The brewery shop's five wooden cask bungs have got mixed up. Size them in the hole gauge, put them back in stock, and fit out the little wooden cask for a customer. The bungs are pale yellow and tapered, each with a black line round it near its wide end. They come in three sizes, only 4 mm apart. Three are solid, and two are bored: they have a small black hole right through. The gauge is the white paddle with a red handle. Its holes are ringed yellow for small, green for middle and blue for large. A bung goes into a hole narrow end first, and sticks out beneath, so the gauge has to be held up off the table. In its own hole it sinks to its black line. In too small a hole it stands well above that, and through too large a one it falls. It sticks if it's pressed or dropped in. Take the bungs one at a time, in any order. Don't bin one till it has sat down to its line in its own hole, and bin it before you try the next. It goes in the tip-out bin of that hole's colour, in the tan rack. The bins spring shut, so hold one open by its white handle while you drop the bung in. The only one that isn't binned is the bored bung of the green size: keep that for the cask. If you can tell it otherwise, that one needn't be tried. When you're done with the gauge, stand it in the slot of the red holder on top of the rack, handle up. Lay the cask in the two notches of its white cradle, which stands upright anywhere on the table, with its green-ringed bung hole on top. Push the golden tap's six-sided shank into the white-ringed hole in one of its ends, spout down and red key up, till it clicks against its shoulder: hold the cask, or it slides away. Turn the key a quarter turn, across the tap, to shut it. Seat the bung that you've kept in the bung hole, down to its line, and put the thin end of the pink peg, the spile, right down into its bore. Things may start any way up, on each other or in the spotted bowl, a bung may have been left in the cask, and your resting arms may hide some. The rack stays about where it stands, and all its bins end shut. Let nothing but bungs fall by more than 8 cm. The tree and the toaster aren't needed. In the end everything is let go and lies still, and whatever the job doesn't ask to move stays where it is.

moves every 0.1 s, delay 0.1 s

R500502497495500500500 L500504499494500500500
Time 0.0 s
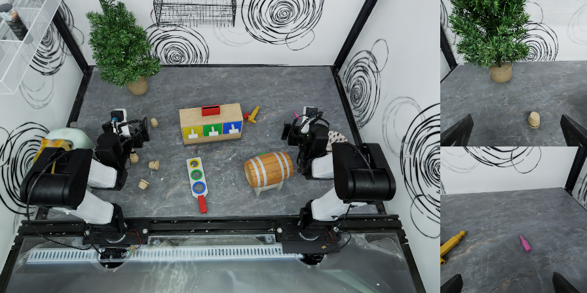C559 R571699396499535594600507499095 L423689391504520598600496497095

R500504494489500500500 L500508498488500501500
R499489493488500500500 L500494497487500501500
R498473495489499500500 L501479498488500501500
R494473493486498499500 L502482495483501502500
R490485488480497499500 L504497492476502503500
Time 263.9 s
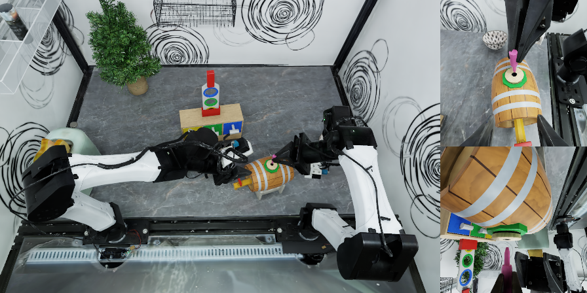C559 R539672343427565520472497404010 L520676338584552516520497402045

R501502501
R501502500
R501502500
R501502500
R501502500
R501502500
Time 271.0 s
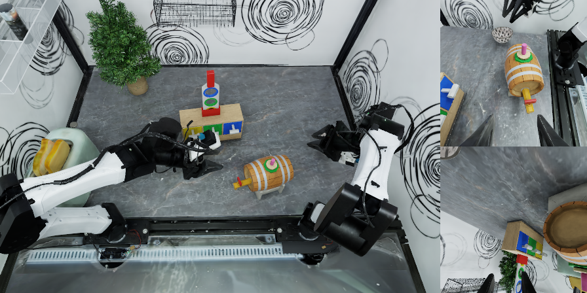C559 R571674361450571550449522417030 L499670340584551516520496402045

R499497501
hold
hold
hold
hold
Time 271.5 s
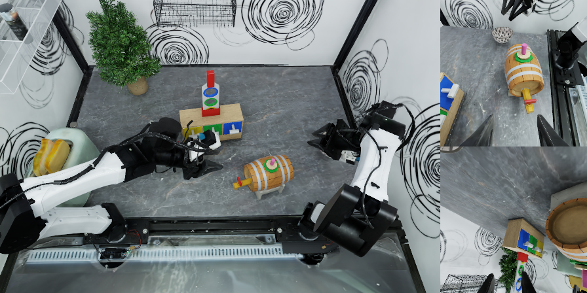C559 R570673361450571550449522417030 L499670340584551516520496402045

hold
hold
hold
hold
hold
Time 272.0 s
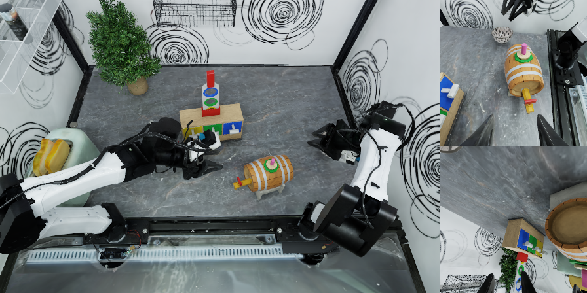C559 R570673361450571550449522417030 L499670340584551516520496402045

hold
hold
hold
hold
hold
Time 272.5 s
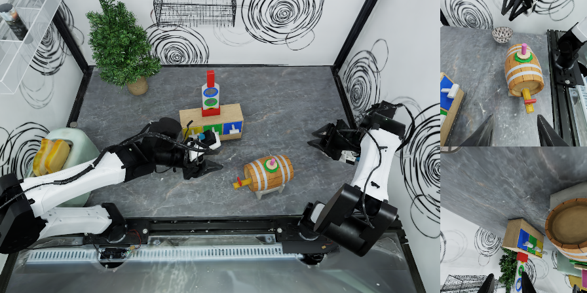C559 R570674361450571550449522417030 L499671340584551516520496402045

done
